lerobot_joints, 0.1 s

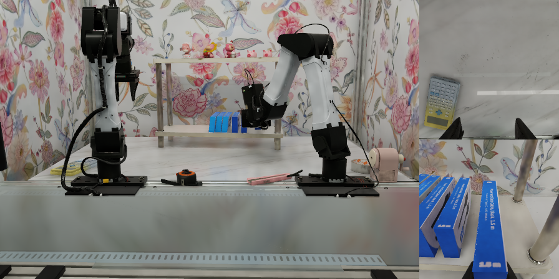R joints 38 105 41 47 43 8, 419 -130 125, 97 -11 -21, -10 -99 6, 22. L joints 4 83 87 -82 1 5, 278 321 220, 20 -1 -98, -2 -100 0, 49. Camera -1071 -17 333, 98 4 -19, 4 -100 -1
{"right_j1.pos": 37.8, "right_j2.pos": 105.1, "right_j3.pos": 41.1, "right_j4.pos": 47.2, "right_j5.pos": 43.0, "right_j6.pos": 8.4, "right_grip.pos": 24, "left_j1.pos": 3.9, "left_j2.pos": 83.0, "left_j3.pos": 86.5, "left_j4.pos": -82.1, "left_j5.pos": 1.4, "left_j6.pos": 4.9, "left_grip.pos": 52}

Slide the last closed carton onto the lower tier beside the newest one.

{"right_j1.pos": 37.9, "right_j2.pos": 105.3, "right_j3.pos": 41.0, "right_j4.pos": 47.6, "right_j5.pos": 42.9, "right_j6.pos": 8.6, "right_grip.pos": 21, "left_j1.pos": 3.9, "left_j2.pos": 83.0, "left_j3.pos": 86.5, "left_j4.pos": -82.1, "left_j5.pos": 1.4, "left_j6.pos": 4.9, "left_grip.pos": 54}
